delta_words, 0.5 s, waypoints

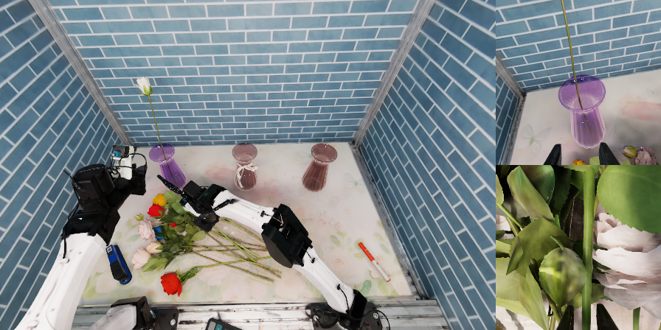R -173 806 368, -23 97 12, 48 1 88, 17. L -352 541 432, 4 34 94, 99 13 -9, 29. Camera 846, -1 78 63, 100 2 0

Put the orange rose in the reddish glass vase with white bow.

R right 1 down 3 near 1 tipaway 0 close 1 L right 15 down 16 near 97 tipnear 13 cw 15 tipright 1 open 1
